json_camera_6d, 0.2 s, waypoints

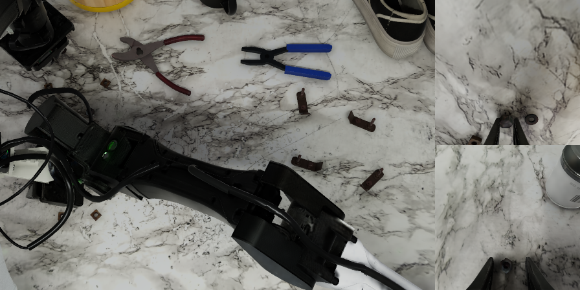R -290 61 879, -73 27 63, -5 -94 34, 34. L -291 -151 956, -8 27 96, 65 -72 25, 14. Camera 858, -1 -35 -94
{"right": {"position": [-0.290, 0.061, 0.879], "rotation": [-0.683, -0.217, -0.698, -0.054, -0.937, 0.345], "gripper": 0.034}, "left": {"position": [-0.291, -0.151, 0.956], "rotation": [-0.754, -0.645, 0.121, 0.652, -0.715, 0.251], "gripper": 0.014}}

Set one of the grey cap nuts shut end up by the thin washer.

{"right": {"position": [-0.290, 0.061, 0.879], "rotation": [-0.673, -0.223, -0.705, -0.045, -0.939, 0.340], "gripper": 0.000}, "left": {"position": [-0.290, -0.149, 0.956], "rotation": [-0.746, -0.654, 0.128, 0.662, -0.706, 0.252], "gripper": 0.027}}
